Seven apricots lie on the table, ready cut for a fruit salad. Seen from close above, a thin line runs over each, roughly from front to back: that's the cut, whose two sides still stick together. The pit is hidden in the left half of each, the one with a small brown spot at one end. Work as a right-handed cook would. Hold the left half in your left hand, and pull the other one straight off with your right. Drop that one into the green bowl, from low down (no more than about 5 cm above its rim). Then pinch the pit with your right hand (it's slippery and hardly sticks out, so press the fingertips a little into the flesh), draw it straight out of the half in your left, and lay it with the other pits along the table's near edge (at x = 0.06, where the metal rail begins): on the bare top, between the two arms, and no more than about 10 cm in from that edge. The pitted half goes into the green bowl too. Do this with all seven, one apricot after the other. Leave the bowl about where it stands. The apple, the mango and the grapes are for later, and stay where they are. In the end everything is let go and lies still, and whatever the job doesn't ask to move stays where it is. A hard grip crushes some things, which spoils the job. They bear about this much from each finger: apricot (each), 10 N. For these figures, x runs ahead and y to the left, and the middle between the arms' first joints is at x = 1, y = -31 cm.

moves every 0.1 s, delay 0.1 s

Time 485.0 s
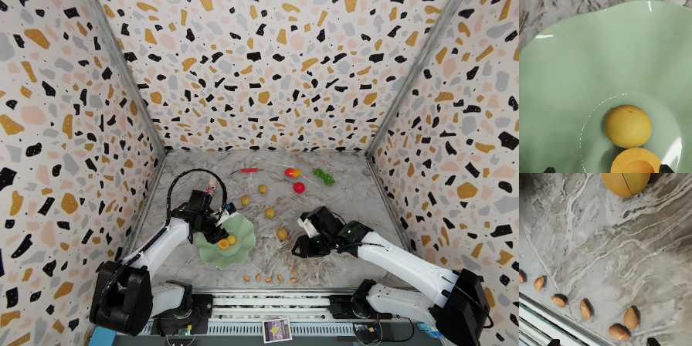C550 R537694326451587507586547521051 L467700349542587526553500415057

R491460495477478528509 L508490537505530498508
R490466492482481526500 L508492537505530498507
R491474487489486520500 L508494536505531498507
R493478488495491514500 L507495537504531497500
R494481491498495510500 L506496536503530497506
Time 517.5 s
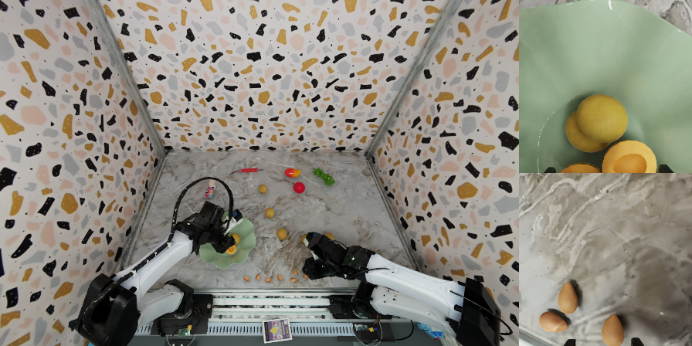C550 R546708316464592517592531525030 L474702342537587531564500423057

R482441512477484523518 L521484569505520490506
R478452509473480526527 L524489578507522489509
R474457507472478529518 L526490582509522488506
R476464500478481528509 L527491582510522488513
R479468497484484526500 L527493582509522488510
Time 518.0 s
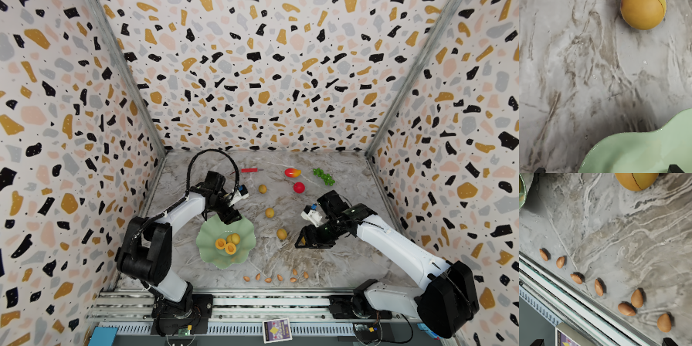C550 R539689329442580490578559520065 L479700370550583524549496413070

R487477490489489519500 L526497577508521488506
R492484491493493513500 L525502570505520489500
R496487492496496509500 L523509550503517490500
R497489495497498507500 L522514535501515492500
R498490497498499506500 L519517517499511493500
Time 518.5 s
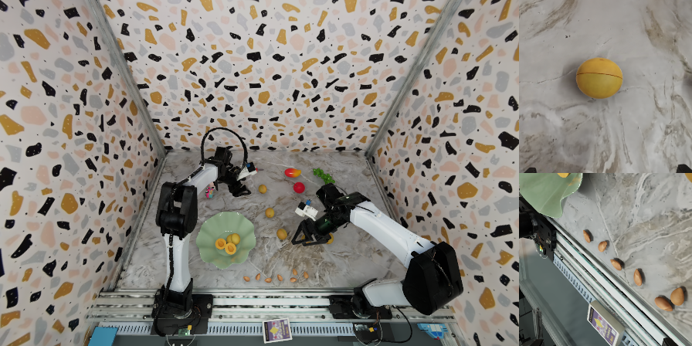C550 R535684328432569476566572521065 L489701402563575520529501404078

R498491498498499505500 L517516511498509494500
R499493499499499504500 L514511504498506495500
R499495499 L510505502499504496500
L508502499499503496500
L508501499499503496500
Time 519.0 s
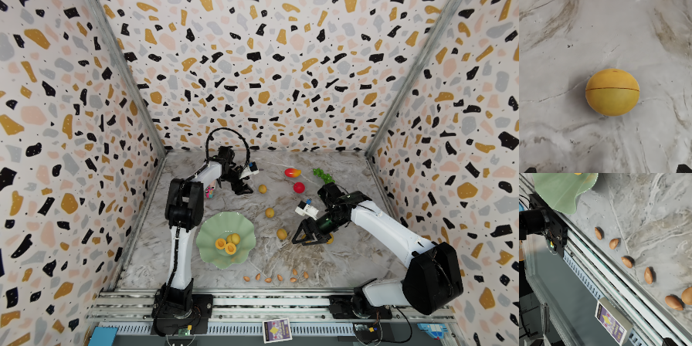C550 R535682327429565474562576521065 L491706406565574516524500403078

L507501500499503497500
L507501500499503497500
L506502500499503497500
L505503498
L503503498
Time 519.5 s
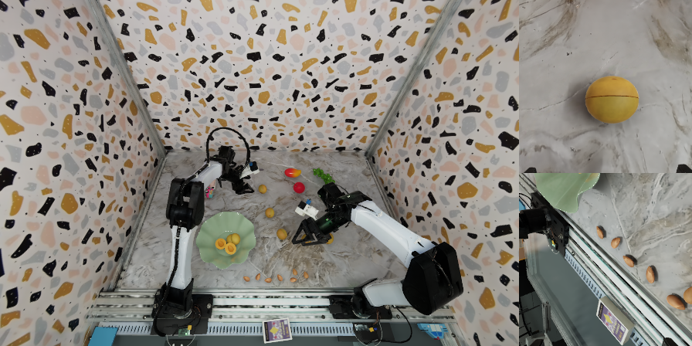C550 R535681327429565474561576521065 L492705406568572515522499402078

hold
hold
hold
hold
hold
